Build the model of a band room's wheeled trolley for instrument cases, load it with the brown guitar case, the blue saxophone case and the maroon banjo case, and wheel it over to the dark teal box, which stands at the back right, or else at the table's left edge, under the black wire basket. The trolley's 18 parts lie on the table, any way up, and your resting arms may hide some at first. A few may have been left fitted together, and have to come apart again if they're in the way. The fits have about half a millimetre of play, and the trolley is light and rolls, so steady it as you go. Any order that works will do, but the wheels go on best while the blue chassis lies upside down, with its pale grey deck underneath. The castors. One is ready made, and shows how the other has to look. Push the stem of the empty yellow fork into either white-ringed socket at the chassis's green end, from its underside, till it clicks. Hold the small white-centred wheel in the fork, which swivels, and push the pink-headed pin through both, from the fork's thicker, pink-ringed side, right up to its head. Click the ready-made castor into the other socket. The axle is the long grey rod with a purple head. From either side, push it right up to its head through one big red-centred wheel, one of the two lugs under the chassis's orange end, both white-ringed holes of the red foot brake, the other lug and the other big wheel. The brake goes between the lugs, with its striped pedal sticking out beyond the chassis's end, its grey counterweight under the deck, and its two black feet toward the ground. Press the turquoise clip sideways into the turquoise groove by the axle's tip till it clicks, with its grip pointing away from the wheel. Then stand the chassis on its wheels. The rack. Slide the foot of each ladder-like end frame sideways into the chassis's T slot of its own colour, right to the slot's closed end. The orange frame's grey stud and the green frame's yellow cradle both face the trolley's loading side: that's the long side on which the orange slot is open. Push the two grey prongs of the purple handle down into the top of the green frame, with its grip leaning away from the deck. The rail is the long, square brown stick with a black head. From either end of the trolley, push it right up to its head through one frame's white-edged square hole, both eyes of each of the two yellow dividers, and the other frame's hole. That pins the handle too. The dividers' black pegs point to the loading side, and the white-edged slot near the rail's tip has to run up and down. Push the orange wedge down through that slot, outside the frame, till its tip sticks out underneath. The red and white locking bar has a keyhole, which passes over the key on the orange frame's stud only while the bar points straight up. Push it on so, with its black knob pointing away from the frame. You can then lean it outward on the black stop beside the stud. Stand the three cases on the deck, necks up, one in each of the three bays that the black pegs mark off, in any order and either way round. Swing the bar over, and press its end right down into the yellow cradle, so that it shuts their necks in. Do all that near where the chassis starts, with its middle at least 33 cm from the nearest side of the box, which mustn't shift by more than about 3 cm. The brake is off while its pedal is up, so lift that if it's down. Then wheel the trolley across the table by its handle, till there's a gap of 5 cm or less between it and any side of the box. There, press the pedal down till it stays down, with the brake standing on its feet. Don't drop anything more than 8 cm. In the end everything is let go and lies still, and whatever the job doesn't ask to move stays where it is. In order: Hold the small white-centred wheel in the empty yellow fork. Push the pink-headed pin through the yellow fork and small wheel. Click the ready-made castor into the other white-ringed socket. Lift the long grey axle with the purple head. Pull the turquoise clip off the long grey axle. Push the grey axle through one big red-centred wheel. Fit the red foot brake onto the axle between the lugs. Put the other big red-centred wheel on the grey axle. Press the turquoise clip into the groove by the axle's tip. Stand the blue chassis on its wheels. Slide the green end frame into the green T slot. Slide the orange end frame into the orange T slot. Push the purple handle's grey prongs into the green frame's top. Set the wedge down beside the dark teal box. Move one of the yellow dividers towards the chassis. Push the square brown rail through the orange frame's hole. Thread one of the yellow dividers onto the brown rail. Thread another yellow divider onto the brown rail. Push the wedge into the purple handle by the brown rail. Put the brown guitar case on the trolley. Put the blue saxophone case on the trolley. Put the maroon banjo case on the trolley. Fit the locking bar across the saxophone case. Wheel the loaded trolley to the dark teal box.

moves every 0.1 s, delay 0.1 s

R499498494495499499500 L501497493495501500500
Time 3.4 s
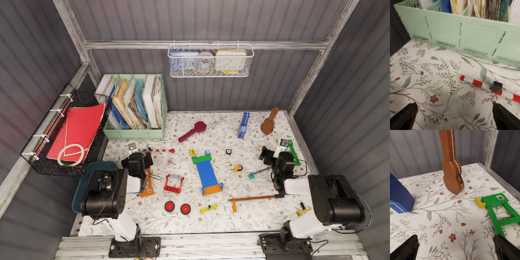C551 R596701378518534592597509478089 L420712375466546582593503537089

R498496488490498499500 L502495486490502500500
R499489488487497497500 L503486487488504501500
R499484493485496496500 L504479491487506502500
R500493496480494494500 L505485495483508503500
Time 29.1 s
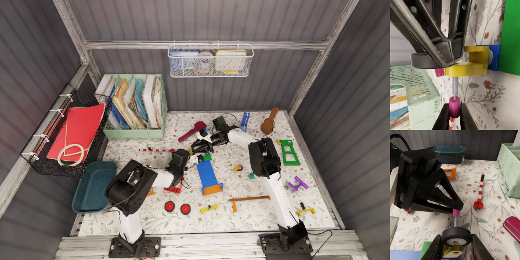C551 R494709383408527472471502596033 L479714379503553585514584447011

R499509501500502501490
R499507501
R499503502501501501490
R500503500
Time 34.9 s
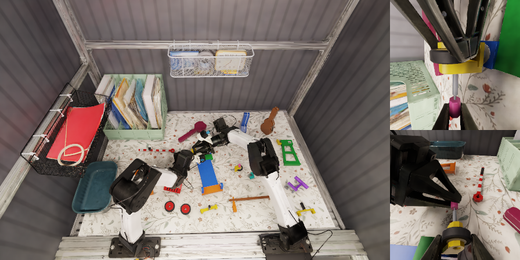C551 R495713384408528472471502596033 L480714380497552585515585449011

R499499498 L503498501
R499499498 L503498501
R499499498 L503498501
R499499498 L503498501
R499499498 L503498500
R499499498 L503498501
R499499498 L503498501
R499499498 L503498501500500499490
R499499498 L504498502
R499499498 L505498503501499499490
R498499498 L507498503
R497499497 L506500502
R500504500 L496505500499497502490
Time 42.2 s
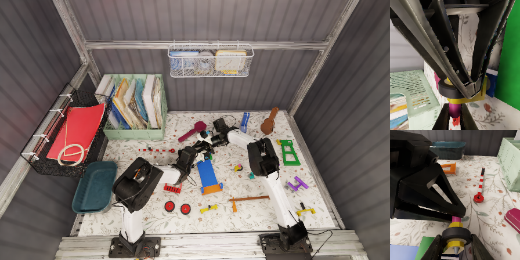C551 R495713383408528472471503596033 L487713382504554584515583447011

L503501502
L503500501
L503500501
R499498499 L502500500
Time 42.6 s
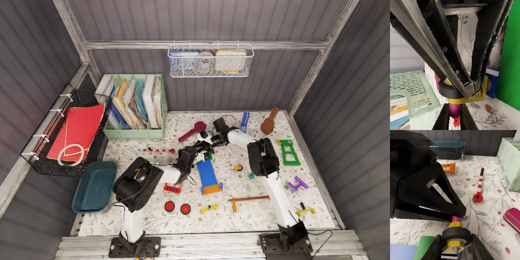C551 R495713384408528472472502596033 L487713383504553584514583447011

L502500500
L502500500
R499498499 L502500500
L502500500
R499498499 L502500500
L502500500
L502500500
L502500500500501499524
L502500500500501499524
L501500499501500499518
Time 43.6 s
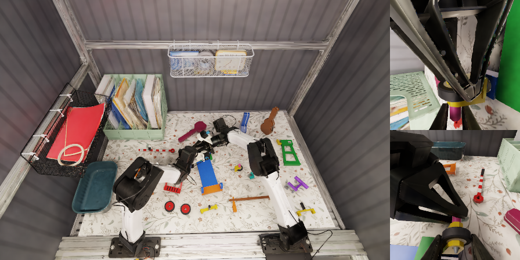C551 R494713382408527470470503595033 L487714383505554584514583446033

R503500505 L499499498
R504500506 L500498498
R504500506 L500498498
R504500506502502499524 L500498498
R504500505501502499524 L500498498
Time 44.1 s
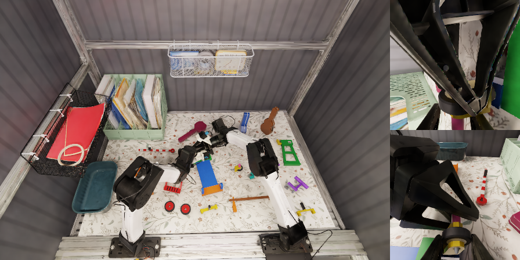C551 R493713382409527470470503595034 L487714384505554584514583446034

R504500505501501499521 L500499498
R503502504 L494501499
R504503505501502498500 L490503499498497501500
R504508503501502497500 L490504498498497502500
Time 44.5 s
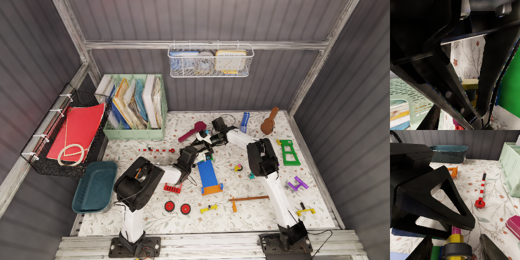C551 R493711383408526470469502595055 L490712383508552585514584448034

R504508502500502497500 L492504498498498502500
R504508502500502497500 L493504498498498502500
R504508502500502497500 L491500489497497503500
R503505502 L488497481496496504500
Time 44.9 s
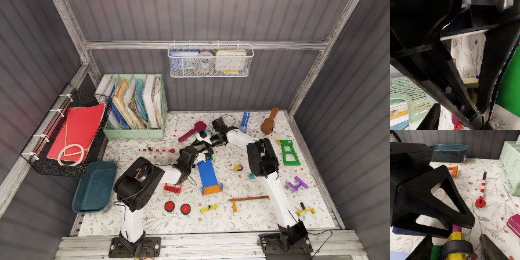C551 R493712382408526470470503595055 L489713383507552585514584447034

R510502500498500498500 L490486472498498503500
R517499498496499498500 L495474469
R522493508498499499500 L501477477
R524490519502501500500 L502487488
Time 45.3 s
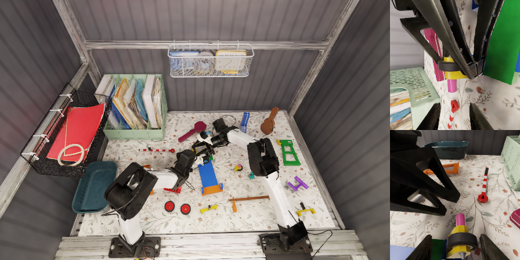C551 R497712383409529470470505595055 L486708374505553584514583446034

R521490517504502498500 L499499496
R519495508502502496500 L498504496
R520497496502502491500 L499503497
R522490490505502488500 L499502498
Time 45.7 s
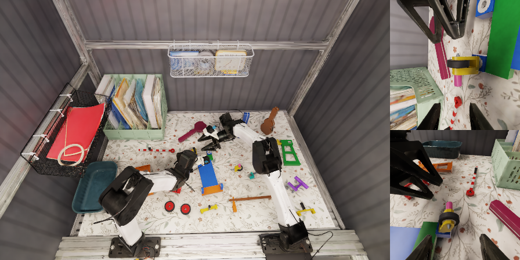C551 R504709388409531474473501596055 L486707374504553584514583447034

R530485485506502485500 L500501498
R537478485508502484500
R536480490508502487500
R540487489507502486500
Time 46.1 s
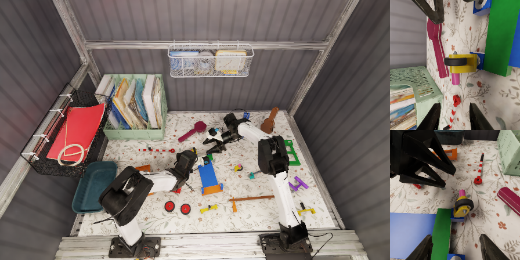C551 R511707383414545477475502597055 L485708373503554584513583446034

R541494485505501485500
R541496481504501485500
R541493479504500485485
R541490478504500486485
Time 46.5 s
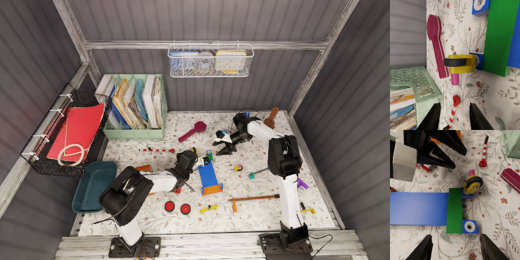C551 R526706378422560481478501597049 L486708373503554584513583446034

R541490476504499486492
R541491473503499486500
R540492471502499486500
R533493475501499489500
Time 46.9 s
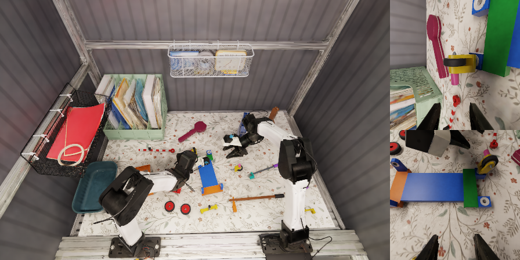C551 R538705371431570484478501598041 L486708373503554584513583446034

R531495477501498490500
R529497478501498491500
R522498482500498493500
R521500486500498494500
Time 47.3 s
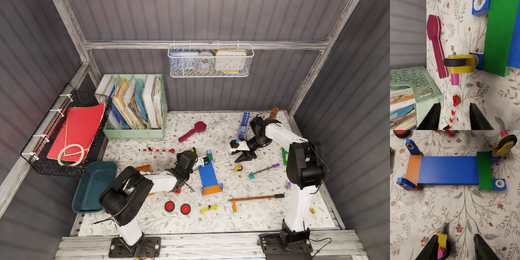C551 R546705365437576484478502598041 L486708373503554584513583446034

R519501491501498495500
R520504491500498496500
R518503493500499497500
R514501495
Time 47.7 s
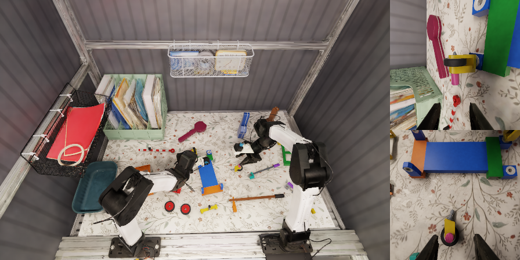C551 R552707363441579484477503597041 L486707373503554584513583446034

R511500495499499498500
R509500496
R509500496498500499500
R509501495
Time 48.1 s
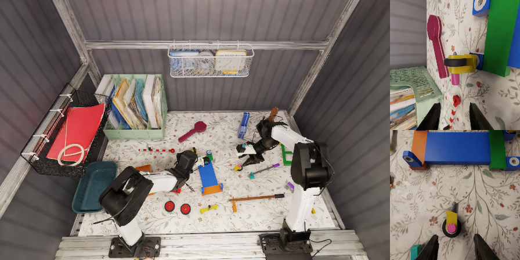C551 R555708363442580484477502597041 L486707373503554584513583446034

R508502495497501499500
R505502494497500499500
R503501494497500499500
R502500494497500500500
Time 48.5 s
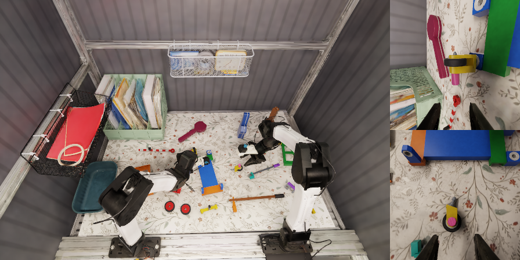C551 R557709364443581485478502597041 L486707373503554584513583446034

R501500494497500500500
R501500494497500500500
R501500494497500500500
R501500495
R501500496
R501500498
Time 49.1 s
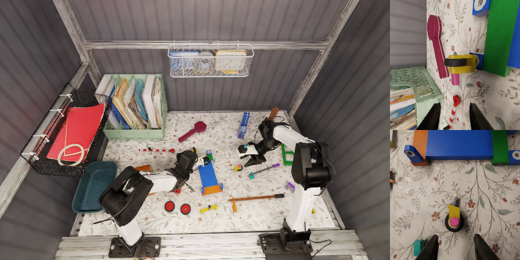C551 R557709362443580483477504597041 L486707373503554584513583446034

R500500499
hold
hold
hold
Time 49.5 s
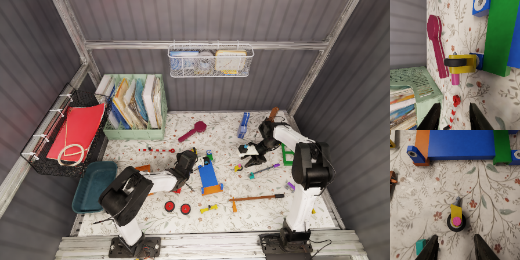C551 R557709362443580483477505597041 L486707373503554584513583446034

R495505504502501500500
R492511506503501500500
R488515505
R487516505
R486515504
R489512505
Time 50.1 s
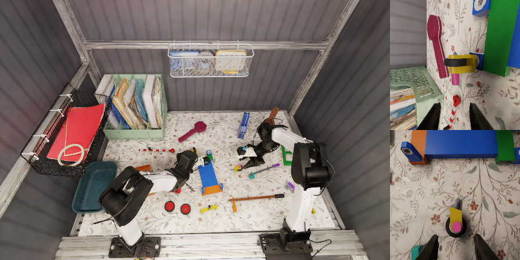C551 R555713361443581484477504597041 L486707373503554584513583446034

R491510504500501500500
R492510502
R491512499
R491512498499500500500
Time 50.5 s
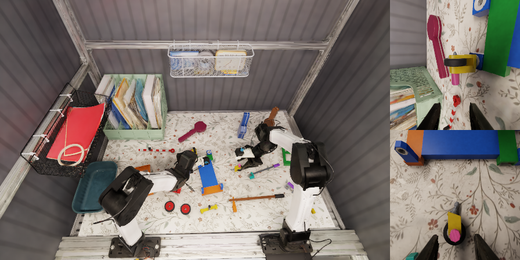C551 R554714361443581484477503597041 L486707373503554584513583446034

R491512498
R492510501
R493508501
R495506503
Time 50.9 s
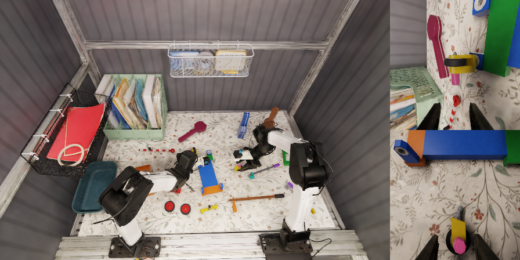C551 R553716360444581483477504597041 L486707373503554584513583446034

R495506503
R496506502
R496506502
R496505501
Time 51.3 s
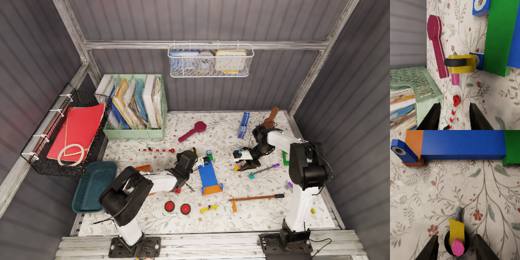C551 R552717360444581483477504597041 L486707373503554584513583446034

R497503501
R498501501
hold
hold
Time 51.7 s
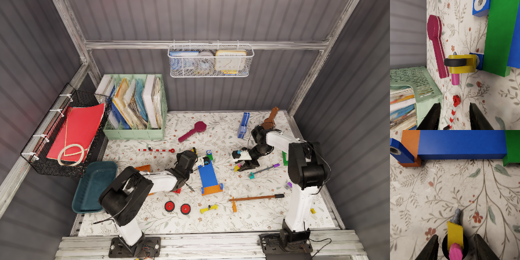C551 R552718361444581484478504597041 L486707373503554584513583446034

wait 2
R499499499
R499499498
R499499498
R499499498
R499498500
R499498500
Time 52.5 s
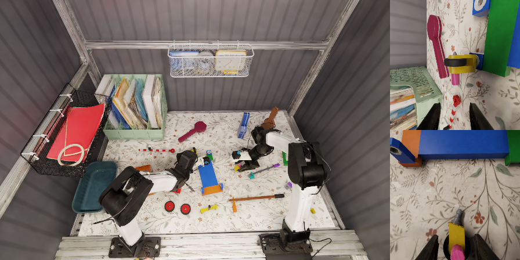C551 R551718360444581483477505597041 L486707373503554584513583446034

R499498501
R499498501
R499498500500500501460
R499498501500500501460
R499498501500500501482
R499498501500500501484
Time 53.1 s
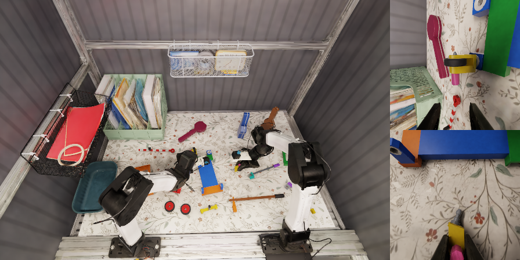C551 R551718360444581483477505597017 L486707373503554584513583446034

R499498501500500500484
R500498501500500500484
hold
hold
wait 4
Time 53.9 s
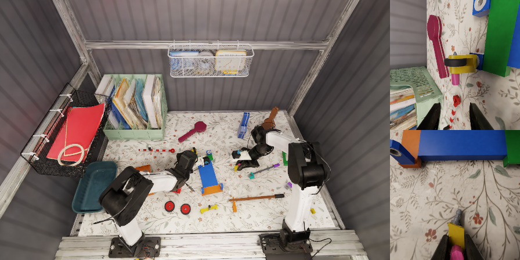C551 R551717361443581483477504597017 L486707373503554584513583446034

hold
hold
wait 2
R501491497498501500490 L502510493494505500500
R501482495495503499490 L504521486486509501500
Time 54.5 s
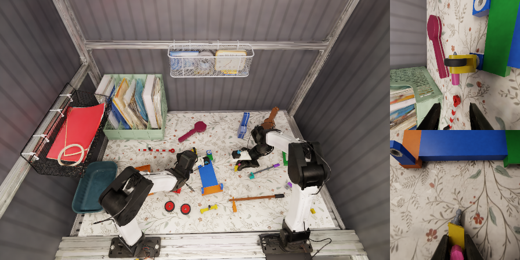C551 R551717360443581483477505597017 L486707373504554584513583446034

R499475499493507499490 L496515490483509499500
R498470503493510499490 L487506495483507497500
R495473506490515498490 L481494503485504494500
R492477506488518497490 L484487507487504491500
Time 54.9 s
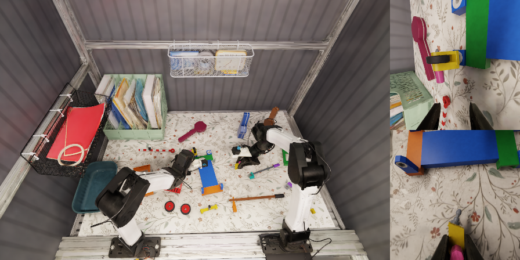C551 R551712361443580481484511598017 L483711371509564576511575435034

R490483506485521497490 L490488506487504490500
R488488506483522497490 L493492503486505490500
R488492507482523497490 L495496503485504491500
R488496508480523496490 L497496503486504490500
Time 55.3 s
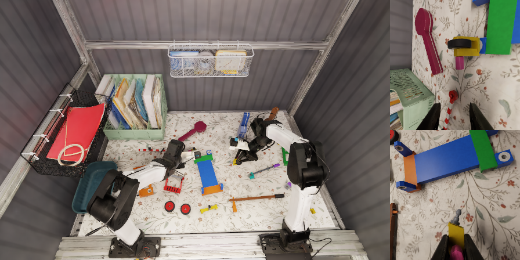C551 R548706365442580483505525597017 L478705375516571569518567428034

R488498507480523496490 L500498504486503490500
R488499507479523496490 L502502504486503490500
R488498506480523496490 L504508504484502490500
R488497507480523496490 L505513504483502490500
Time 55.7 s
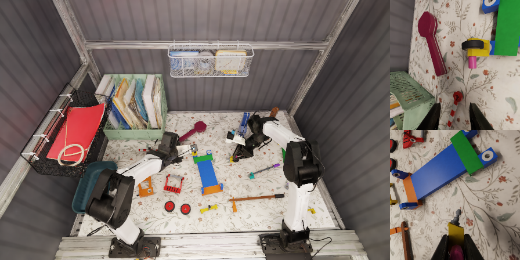C551 R544705368441579481527541587017 L477701379524573564522560423034

R487498506480523496490 L504516503482502490500
R487498506480523496490 L504515502483501490500
R487499506480523496490 L504513501483501490500
R487499507480523496490 L504511501483501489500
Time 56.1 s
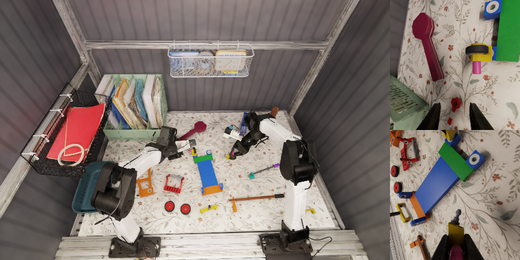C551 R541703370440578480544553573017 L477702382530577556525550417034

R487498507480522495490 L503511501483501489500
R487498507480522495490 L502511501483500488500
R487499506480522495490 L502511499482500488500
R487500505480522495490 L502510499482500487500
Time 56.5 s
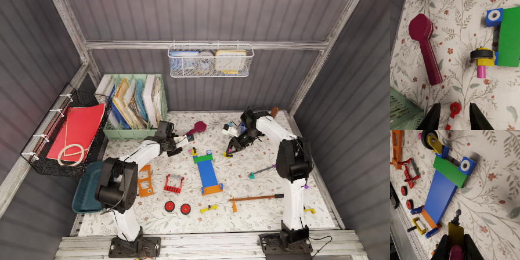C551 R537702373439576479562563548017 L477702385538580548530538413034

R487500505480522495490 L502509500482500487500
R486500506480522495490 L502508500482499487500
R486500507481522495490 L503508501483499486500
R487500508482522495490 L504508501483498486500
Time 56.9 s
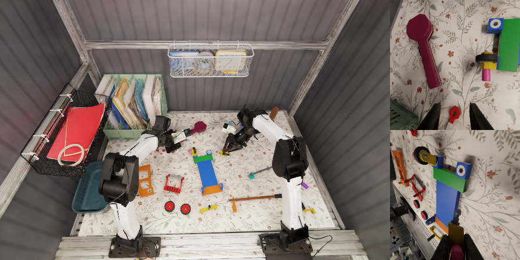C551 R533701374438575477572566522017 L477702388545580540534526410034

R487502509482522495490 L506509503483498485500
R488503511482522496490 L508509504483498485500
R488504512483522496490 L511511506483498485500
R489504511483522496490 L513512506483498485500
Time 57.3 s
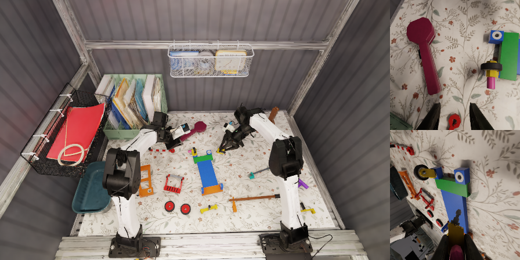C551 R529701377436574478576564494017 L478702392553577535539514409034

R489503510485520496490 L515514507483498484500
R489503511486519497490 L517516507482498484500
R489504511488517497490 L515519509484498487500
R490505511488516497490 L514522510486499490500
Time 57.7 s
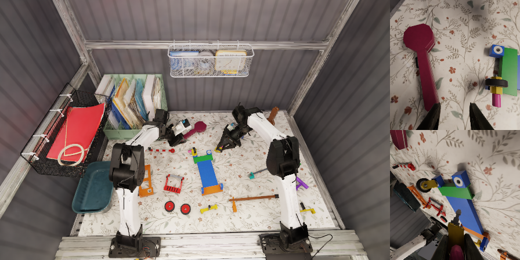C551 R527700379435573478576559472017 L482704396560574529541503409034

R490505512489515497490 L509518504489500493500
R490504511490515497490 L506513498490500495500
R491504510489515497490 L504509494491500496500
R491504509489515497490 L504507494492500496500
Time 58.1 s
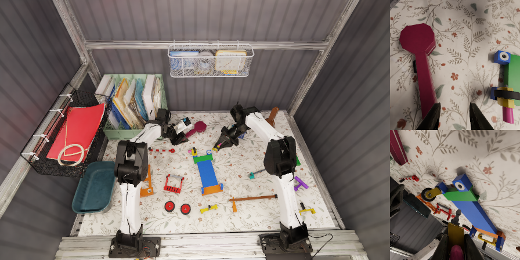C551 R524701381434572479571551452017 L484707399563573527542497409034

R490504511489516498490 L503508495493500496500
R490505510488517497490 L503509494493501496500
R489505513487518498490 L503509495494501497500
R488505515488518498490 L501507496495500498500
